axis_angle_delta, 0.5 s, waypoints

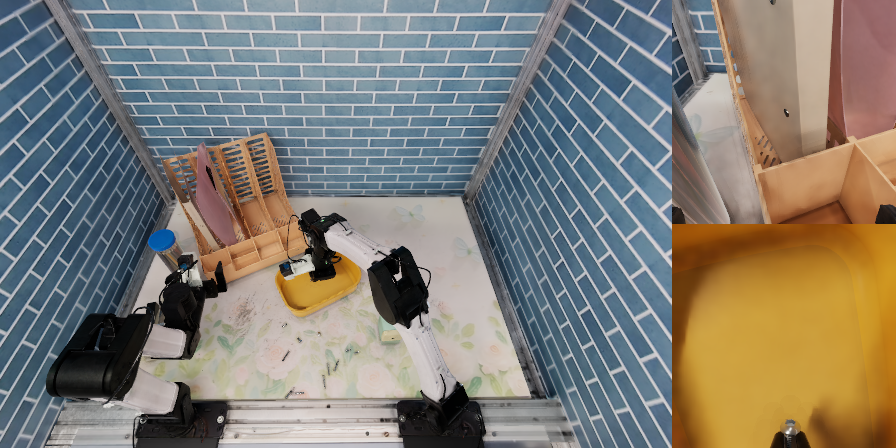R 367 4 48, -4 22 -97, 95 31 3, 5. L 361 323 118, 97 12 -20, 12 -99 -3, 93. Camera -122 -51 901, 63 -1 -77, -1 -100 1

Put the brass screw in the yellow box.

right position: -1.9 -0.6 1.6; rotation: 0.08 0.98 -0.20 3.1; gripper: 2.2
